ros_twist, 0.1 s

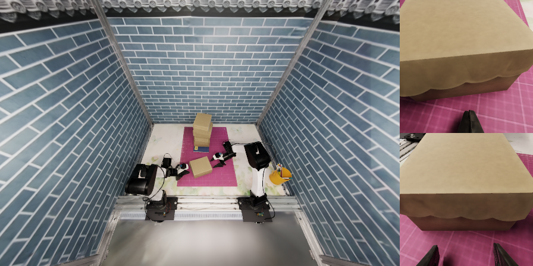R 274 -55 26, -30 85 -44, 94 34 0, 56. L 203 148 19, 16 -87 -47, -98 -19 1, 2. Camera -123 62 884, 64 -1 -76, 0 -100 1

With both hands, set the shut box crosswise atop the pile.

right_twist: {linear: {x: 0.000, y: 0.000, z: 0.000}, angular: {x: 0.00, y: 0.00, z: 0.00}}
right_gripper: {position: 0.056}
left_twist: {linear: {x: 0.000, y: 0.000, z: 0.000}, angular: {x: 0.00, y: 0.03, z: 0.00}}
left_gripper: {position: 0.001}
